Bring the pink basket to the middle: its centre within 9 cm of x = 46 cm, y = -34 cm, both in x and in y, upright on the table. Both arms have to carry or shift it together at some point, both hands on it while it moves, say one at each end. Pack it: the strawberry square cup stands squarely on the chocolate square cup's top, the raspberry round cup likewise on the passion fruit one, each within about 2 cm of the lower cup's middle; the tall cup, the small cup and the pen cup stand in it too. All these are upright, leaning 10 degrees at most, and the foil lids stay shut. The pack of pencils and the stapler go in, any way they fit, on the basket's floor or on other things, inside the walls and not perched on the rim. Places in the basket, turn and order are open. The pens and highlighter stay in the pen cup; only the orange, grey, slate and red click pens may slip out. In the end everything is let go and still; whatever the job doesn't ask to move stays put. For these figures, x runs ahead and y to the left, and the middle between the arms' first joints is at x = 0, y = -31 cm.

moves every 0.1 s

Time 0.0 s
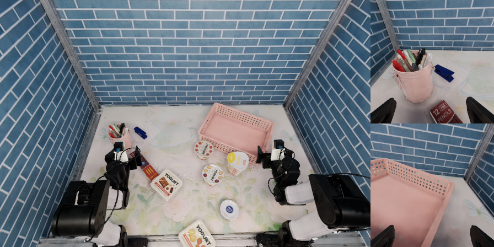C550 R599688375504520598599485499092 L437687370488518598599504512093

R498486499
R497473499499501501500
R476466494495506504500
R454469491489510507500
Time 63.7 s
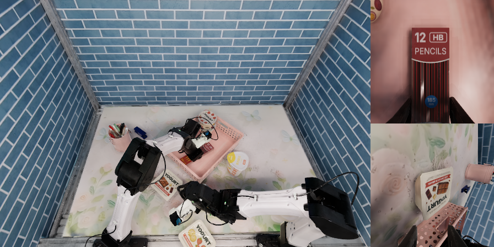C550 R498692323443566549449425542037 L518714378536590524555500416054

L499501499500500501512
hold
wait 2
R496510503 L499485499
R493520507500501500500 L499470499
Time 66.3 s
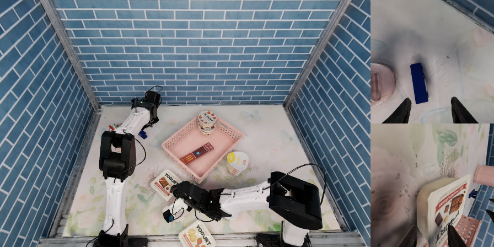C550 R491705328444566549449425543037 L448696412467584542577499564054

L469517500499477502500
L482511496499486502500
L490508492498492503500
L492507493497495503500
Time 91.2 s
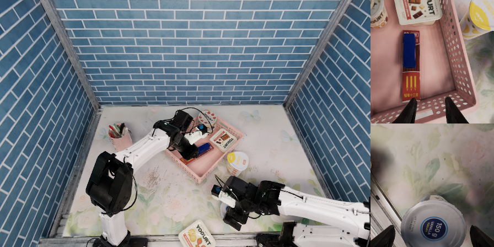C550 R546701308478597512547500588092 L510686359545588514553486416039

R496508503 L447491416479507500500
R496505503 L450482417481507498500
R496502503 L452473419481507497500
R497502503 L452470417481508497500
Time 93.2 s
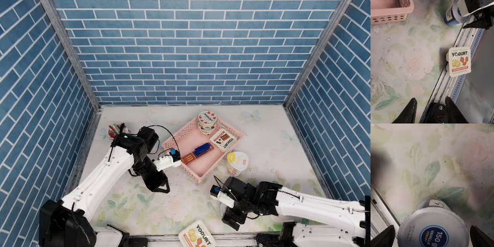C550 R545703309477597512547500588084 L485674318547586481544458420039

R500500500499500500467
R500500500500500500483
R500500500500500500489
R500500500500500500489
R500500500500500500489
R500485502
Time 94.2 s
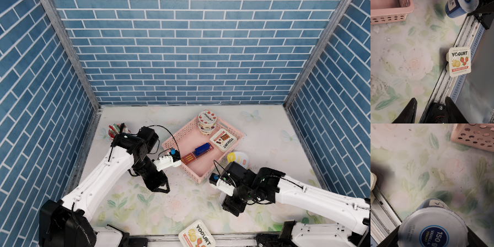C550 R544692315478597513549500587071 L485674318547586481544458420039

R483437553500494500490
R487449555499492499490
R490457559498491499490
R495475565498491499490
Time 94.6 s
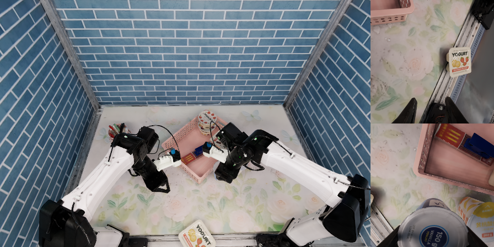C550 R537674341478597514548498588071 L485674318547586481544459420039

R497487569498491500490
R500502568498491500490
R501509567499491501490
R500509555500491502490
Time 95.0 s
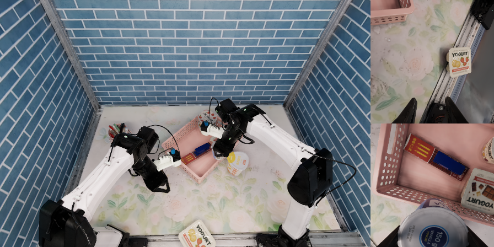C550 R538677366480597511545499589071 L485674318547586481544459420039

R498506544500492503490
R496498523501493504490
R493493508501494504490
R493490498501496504490
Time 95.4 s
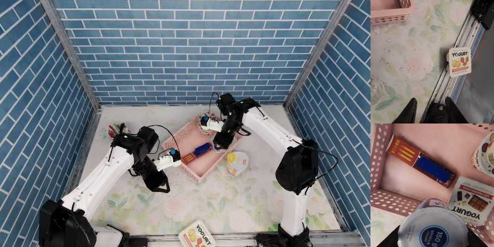C550 R539681375480598510541499591071 L485674318547586481544459420039

R492489498500497504490
R493489498500498504490
R493489498501498504490
R494492499501499503490
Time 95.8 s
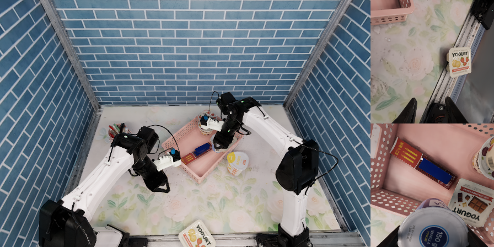C550 R539679374478597509540500592071 L485674318547586481544459420039

R496494499
R498495500
R499495500
R500497500
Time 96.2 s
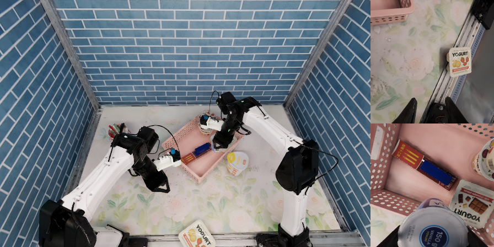C550 R538679374477597509539501592071 L485674318547586481544459420039

R500497500
R500497500
R500497500
R500497500
R500497500
R500497500
R500497500
R500497500
R500498500
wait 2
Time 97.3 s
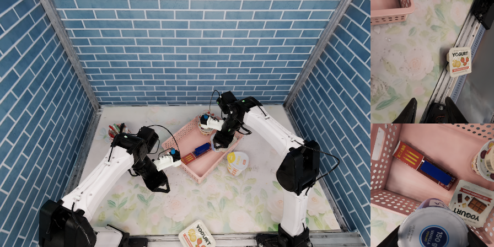C550 R538678374477597510539500592071 L485674318547586481544459420039

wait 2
R495508499
R489515497
R490530497
R494541498
R499543502
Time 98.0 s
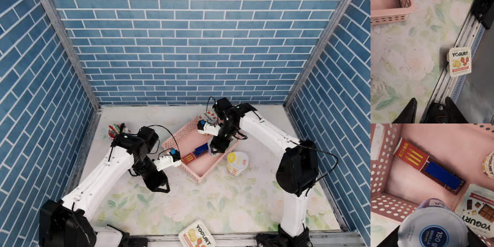C550 R536686372477597508538501592071 L485674318547586481544459420039

R500530506
R498525508
R499524507
R500526504
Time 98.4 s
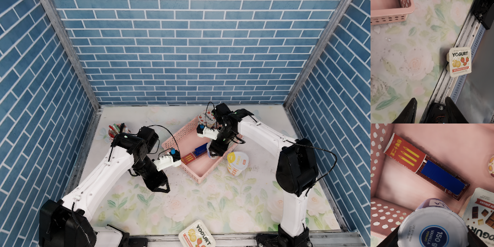C550 R535692373476597510539500592071 L485674318547586481544459420039

R501525503
R501522503
R502522503
R502523501
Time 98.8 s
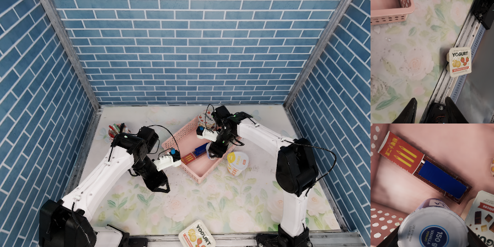C550 R535695373476596511539499592071 L485674318547586481544459420039

R503523500
R503524500
R503523500497501499490
R503521500497501499490
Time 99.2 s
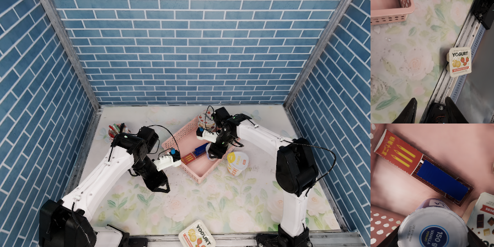C550 R535697374475596512539498592071 L485674318547586481544459420039

R503520499497501499490
R503520498496501498490
R503520497496501498490
R504519497496501498490
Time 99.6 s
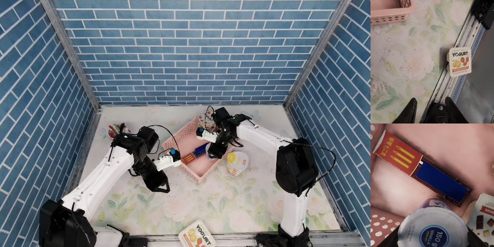C550 R534697374475596513539498592071 L485674318547586481544459420039

R504519498496501498490
R503518498496501498490
R502514498497500499490
R501507498
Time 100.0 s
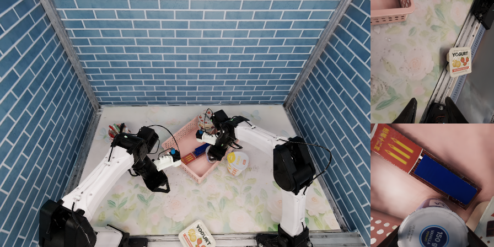C550 R535702373477597510539500592071 L485674318547586481544459420039

hold
R500498501
R500498501
R500498501
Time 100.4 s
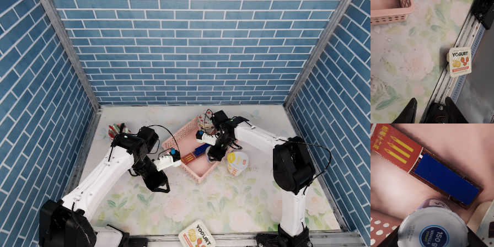C550 R535702373477597510539500592071 L485674318547586481544459420039

hold
hold
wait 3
R500499500500500500514 L507507492495501500500
R500499500500500500514 L514514484490503500500
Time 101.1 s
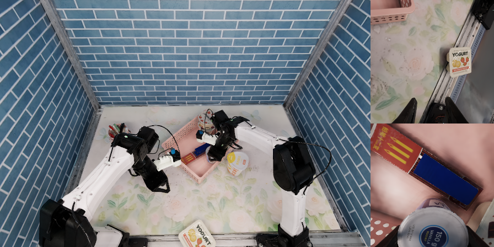C550 R535702373476597509539501592073 L485674318547586481544459420039

R500483499500500499511 L526526470481505500500
R501467499 L536533459474507499500
R512449493503508502495 L541535454470507498500
R523438486505515504495 L543533455469505497500
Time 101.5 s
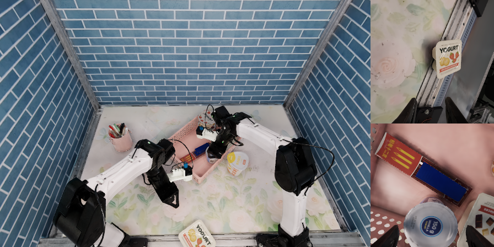C550 R535694374474596512541499591081 L495686306541579454539440430039

R542451474507526506500 L538525462474503496500
R554470468508534508500 L533518469478502496500
R560490467509540508500 L522507481486500495500
R559495475511542509500 L514501489492499496500
